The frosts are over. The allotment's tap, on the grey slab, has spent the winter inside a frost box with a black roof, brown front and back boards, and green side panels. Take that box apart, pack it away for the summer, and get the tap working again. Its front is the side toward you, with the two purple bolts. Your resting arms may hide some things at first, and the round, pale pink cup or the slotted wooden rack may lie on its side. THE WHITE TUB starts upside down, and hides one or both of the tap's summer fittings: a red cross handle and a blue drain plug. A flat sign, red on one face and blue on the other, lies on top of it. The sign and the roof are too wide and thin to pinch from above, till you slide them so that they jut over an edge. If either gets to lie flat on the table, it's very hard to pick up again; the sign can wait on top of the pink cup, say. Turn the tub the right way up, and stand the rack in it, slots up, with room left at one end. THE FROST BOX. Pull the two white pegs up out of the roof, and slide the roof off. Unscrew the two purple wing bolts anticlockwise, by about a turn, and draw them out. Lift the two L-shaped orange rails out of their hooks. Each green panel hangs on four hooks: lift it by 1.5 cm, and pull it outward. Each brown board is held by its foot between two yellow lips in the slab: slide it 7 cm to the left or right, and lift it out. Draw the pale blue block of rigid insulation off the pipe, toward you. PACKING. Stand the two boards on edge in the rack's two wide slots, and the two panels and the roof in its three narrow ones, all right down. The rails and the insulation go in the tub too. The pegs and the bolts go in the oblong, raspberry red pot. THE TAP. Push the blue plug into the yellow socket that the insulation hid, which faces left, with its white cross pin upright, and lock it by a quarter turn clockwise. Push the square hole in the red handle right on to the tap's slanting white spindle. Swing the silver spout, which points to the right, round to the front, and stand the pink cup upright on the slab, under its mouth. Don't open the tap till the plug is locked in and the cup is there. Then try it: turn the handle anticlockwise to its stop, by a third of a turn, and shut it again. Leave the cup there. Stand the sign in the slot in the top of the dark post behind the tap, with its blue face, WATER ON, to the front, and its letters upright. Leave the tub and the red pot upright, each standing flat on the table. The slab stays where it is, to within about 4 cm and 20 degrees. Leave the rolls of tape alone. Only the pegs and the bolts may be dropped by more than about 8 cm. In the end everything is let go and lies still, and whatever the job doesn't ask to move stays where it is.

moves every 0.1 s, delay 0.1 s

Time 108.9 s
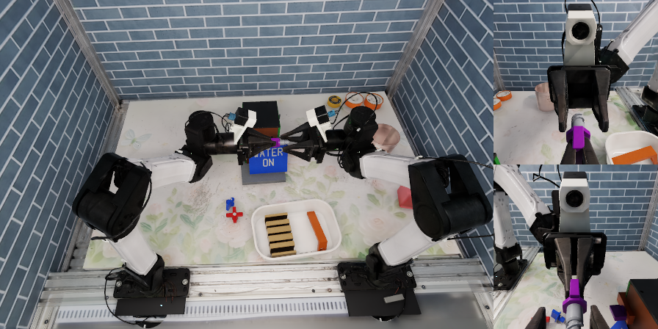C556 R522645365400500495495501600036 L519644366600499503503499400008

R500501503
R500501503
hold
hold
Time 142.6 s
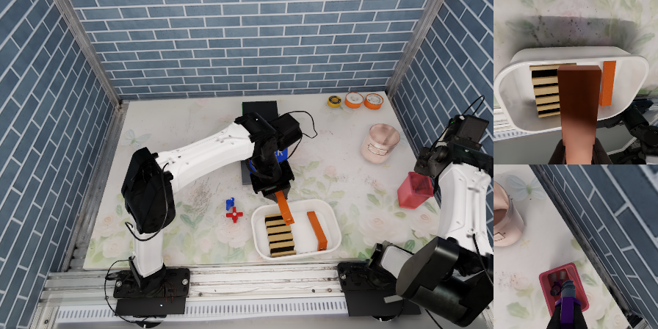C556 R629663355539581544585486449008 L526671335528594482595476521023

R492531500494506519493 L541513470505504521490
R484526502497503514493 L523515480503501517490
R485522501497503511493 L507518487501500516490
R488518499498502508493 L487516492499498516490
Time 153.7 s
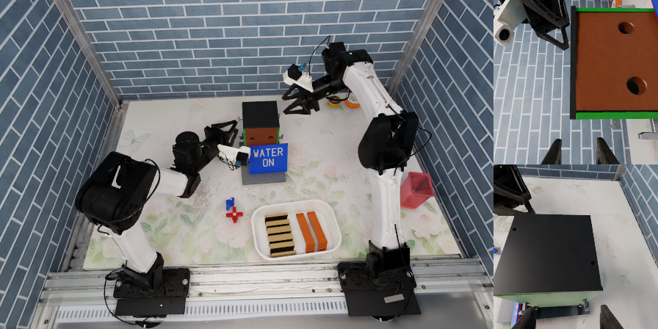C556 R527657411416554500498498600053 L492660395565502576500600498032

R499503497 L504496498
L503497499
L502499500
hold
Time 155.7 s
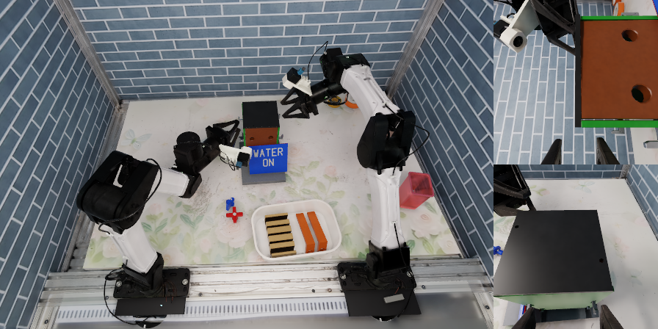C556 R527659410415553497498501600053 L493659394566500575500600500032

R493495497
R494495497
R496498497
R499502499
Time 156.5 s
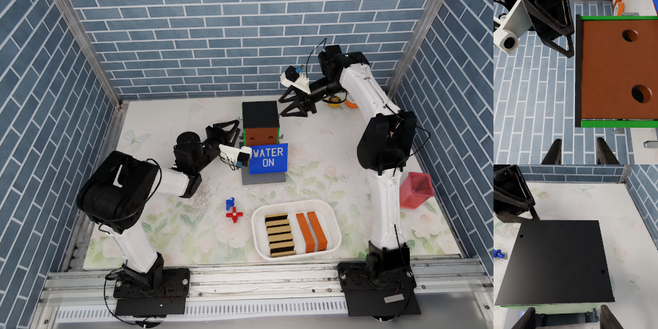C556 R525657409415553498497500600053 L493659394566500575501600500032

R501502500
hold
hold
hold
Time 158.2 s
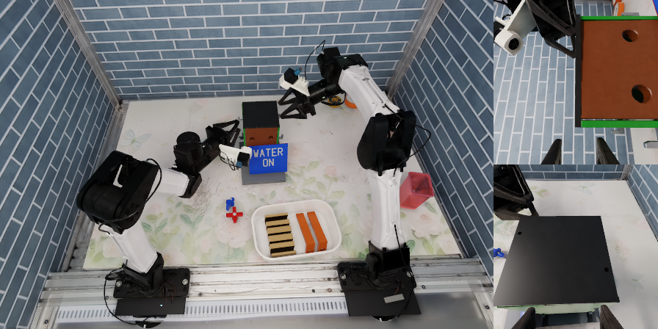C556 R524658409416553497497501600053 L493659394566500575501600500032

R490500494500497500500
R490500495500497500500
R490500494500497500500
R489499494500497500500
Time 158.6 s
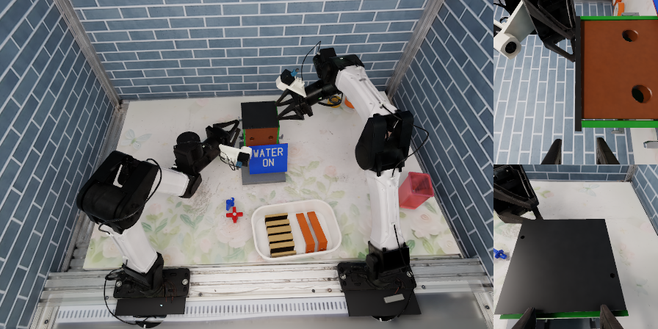C556 R522658407416553495495501600053 L493659394566500575501600500032

R489500493500497500500
R489500493500497500500
R490500493499497500500
R490501494499497500500
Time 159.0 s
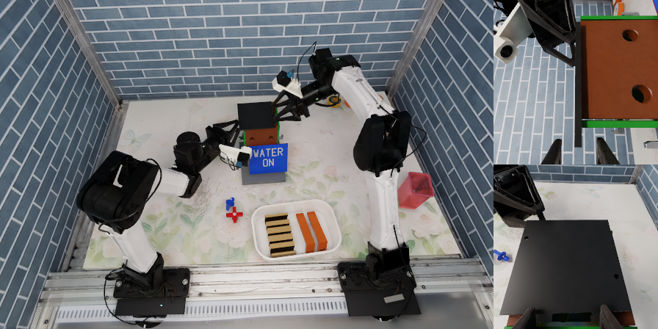C556 R519658406416553493492500600053 L493659394566500575501600500032

R491501494499497500500
R490501494500497500500
R489500495500497500500
R490501495500497500500
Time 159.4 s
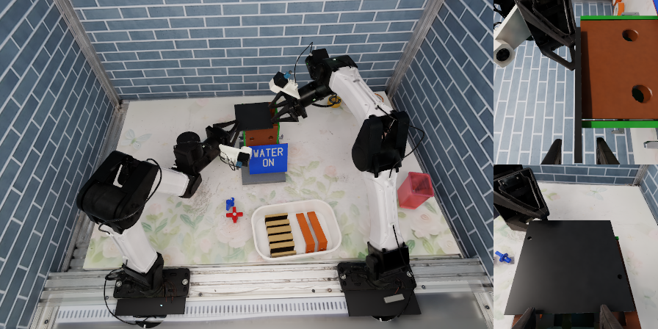C556 R517658404416553492490500600053 L493659394566500575501600500032

R492501496
R495501498
R497501499
R498501499
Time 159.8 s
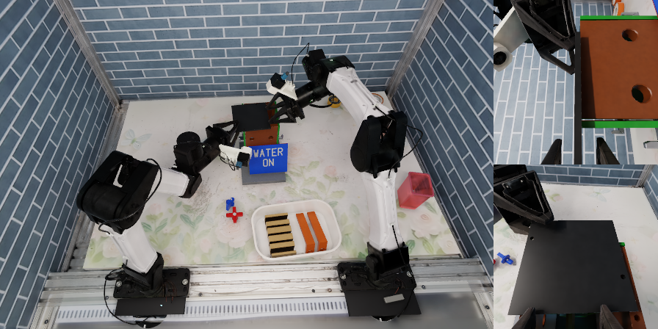C556 R515658403416553491489500599053 L493659394566500575500600500032

R498501499
R498500500
R498500500
R499502501
R500506501
R500506501
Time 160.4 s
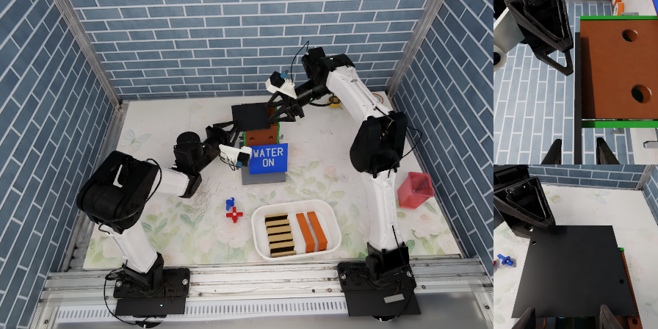C556 R515656403416553491488499599053 L493659394566500575500600500032

R500506501
R500506501
R500506501
R500506501
R500506501
R500505501
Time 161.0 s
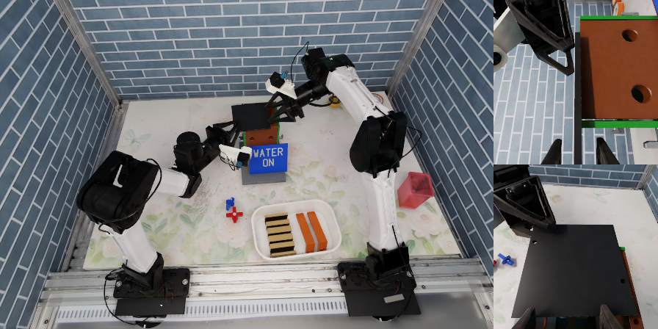C556 R515657403416553490488500599053 L493659394566500575500600500032

R500503500
R500503500
R500503500
R500503500
R500503500
R500503500
R501502500
R500502500
R501502500
R501502501
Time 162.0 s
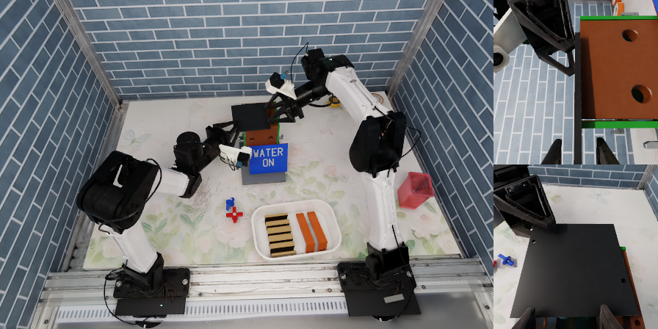C556 R515657403416553490488500599053 L493659394566500575500600500032

R501502501
R507496499497503498500 L500500500500500500469
R513489497494505496500 L500500500500500500469
R519483504493512490500 L500500500500500500489
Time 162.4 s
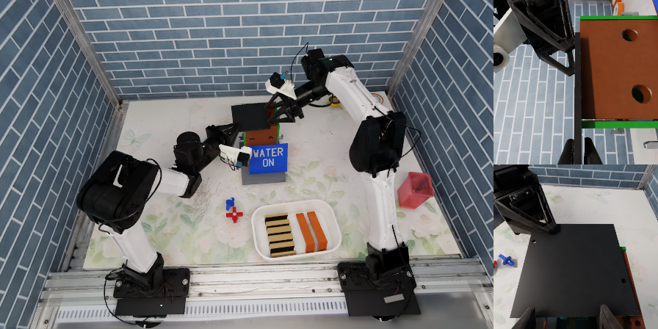C556 R515657403416553489488501599053 L493659394566500575500600500005

R522477510493519485500
R520479513491529479493
R517485511488537474493
R515490507486545473492 L497502498493501501497
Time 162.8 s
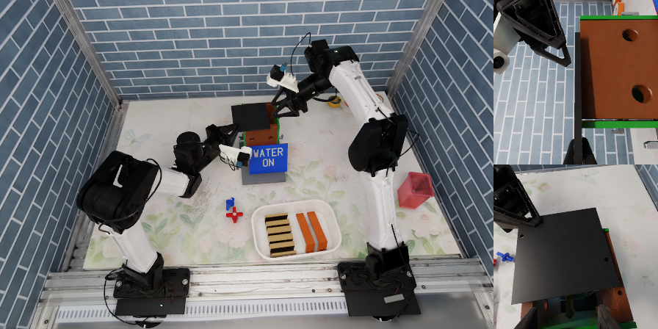C556 R521656407427569500512512599047 L493659394566500575500600500005

R512485504489550474495 L495505496487502503497
R510478506494555478493 L493498482477504501497
R510474510499559481500 L494494468469506498497
R511472515506562487494 L494484449462507494497
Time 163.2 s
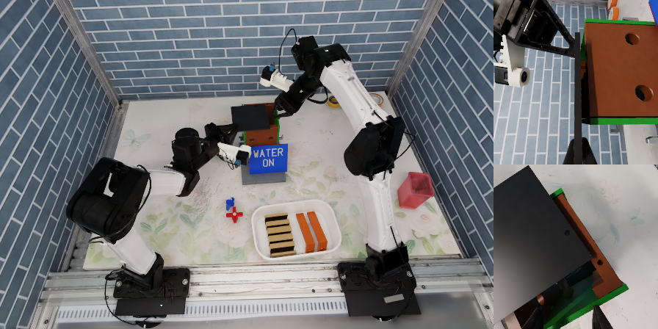C556 R521659407451586514551516585039 L492656392567507574500599490005

R512469518512564492500 L496476436459507491497
R511470513516561497494 L500468427458506489497
R508468510520557501500 L504467422458505488497
R508465508521547504500 L510482416457504490497
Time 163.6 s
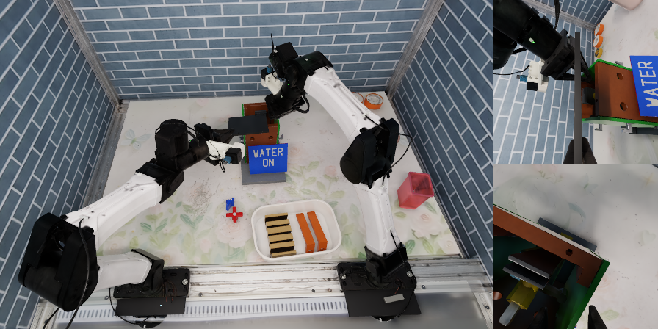C556 R521662406481593533589502547032 L491643373573521565510591460005

R507461510522539507500 L512497414455504491497
R504461511521528508500 L520515416452504493497
R504463508518521507500 L520530424448502497497
R504461508516513507500 L522548436445499502497
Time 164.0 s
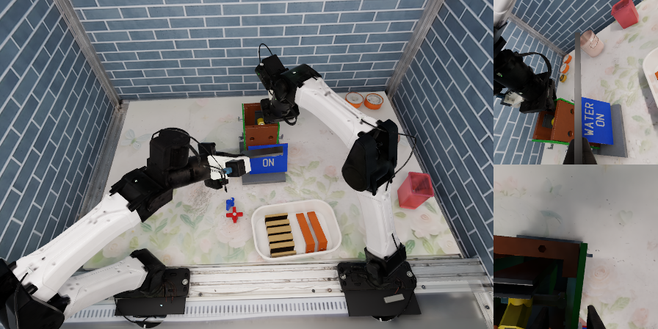C556 R522664406498589545599495514031 L501640342582538542512561422005

R503459507514509507500 L522554445444496506497
R503458506513506507500 L521551458452494508497
R502458505512504506500 L521544466460493508497
R502458505512503506500 L514533478473493505497
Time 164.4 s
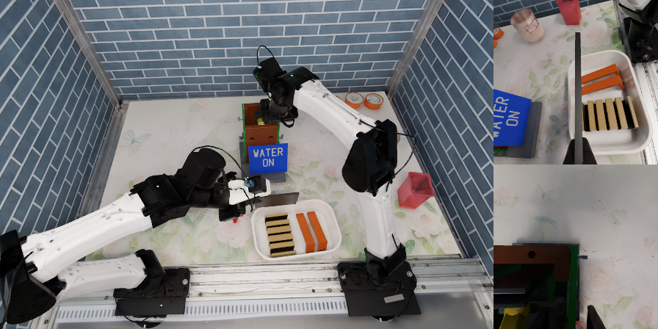C556 R522665406500588547600496509031 L509659325577562516509515402005

R502458504512503506500 L509528487482495503497
R502461504511503506500 L502522494490496501497
R501470503508502504500 L501519497495498500497
R500486502504501502500 L502508498
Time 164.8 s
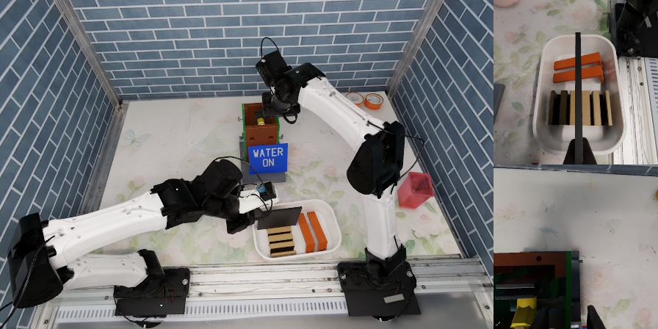C556 R523654407497583555600500506031 L510668322572569510514500401005

R498499502 L504500499500501497497
R498505500 L505496500501501496497
R498505500 L505496500501501497497
R498505500 L504497500501501497497
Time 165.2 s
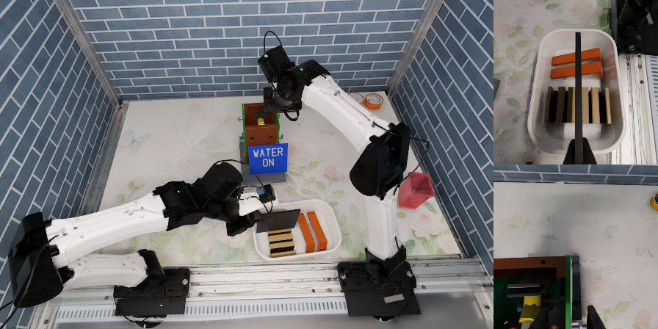C556 R523653408496582557600501505031 L510669322572569510515499401005

R499505500 L504497500501501497497
R499505500 L503497500
R499504500 L502498499
R499504501 L501499498
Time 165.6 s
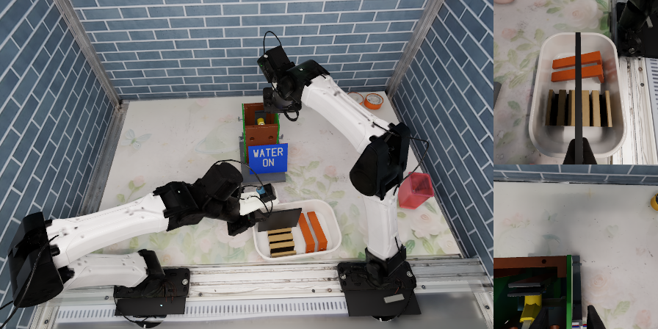C556 R523653407496582557600501505031 L511669322573567511515500401005

R500504501
R500505500
R500506500
R500506499
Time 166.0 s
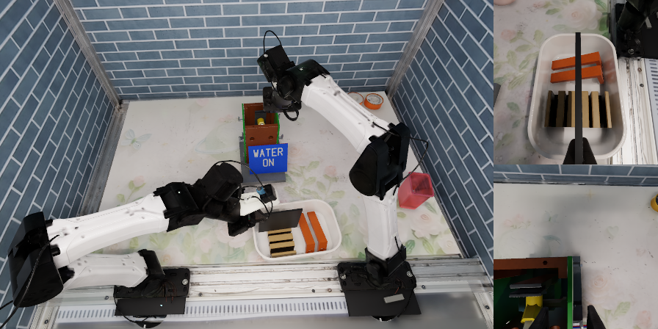C556 R523653408496582557600501505031 L511669322574567510514499401005

R500504499
R501502499
hold
hold
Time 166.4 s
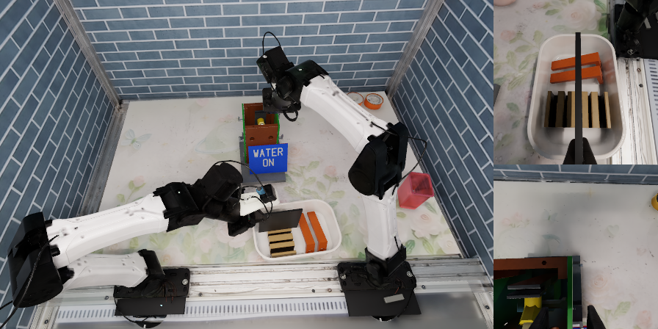C556 R522654408497583556600500505031 L511669322574567510514499401005

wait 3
R499506502501500501500 L501503501501501500497
R497512505503500502500 L502505501501501499497
R498520504502500502500 L502509501
R499517503503500502500 L502512501
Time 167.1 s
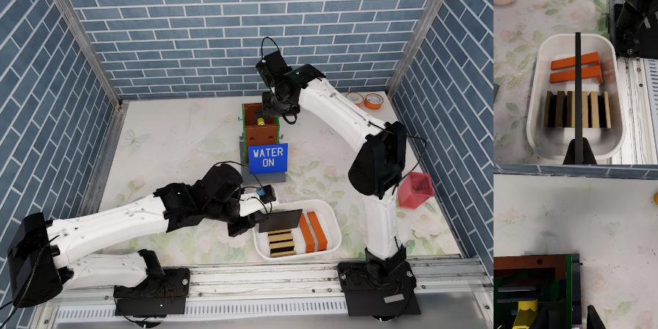C556 R523659407498584554600499505031 L511670322574566510514499401005

R499505503504500503500 L502513502501501500497
R499497503505501504500 L501513502501502501497
R499488503506501504500 L502508502
R500486501505501503500 L502505502
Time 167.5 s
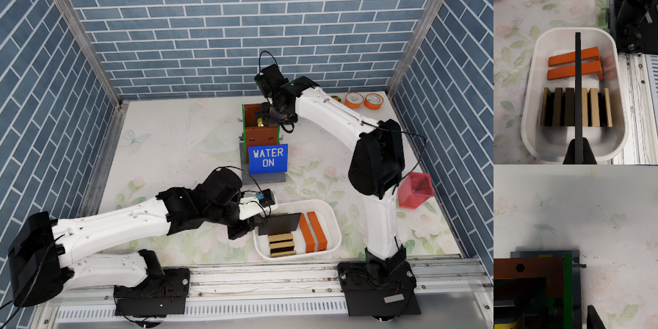C556 R522668408499584554600498505031 L511674321574567509513499401005

R501485500504500503500 L502503502
R502485499503500502500 L501503503
R502485499503500502500 L501503503
R502485499503500502500 L500503502
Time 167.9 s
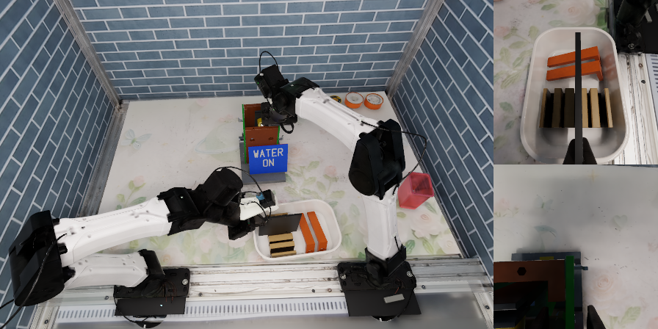C556 R522668408498584554600498505031 L511674321574567509512499401005

R502486499503500502500
R501488500503500502500
R501493501
R500498502
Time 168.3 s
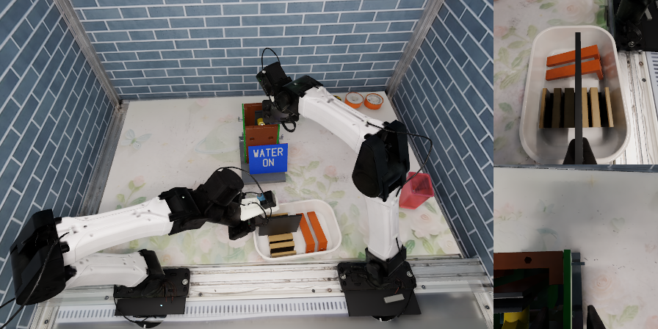C556 R523663407497583556600500505031 L511674321574567508511500401005

R499502501
R499503501
R499503501
R500503501
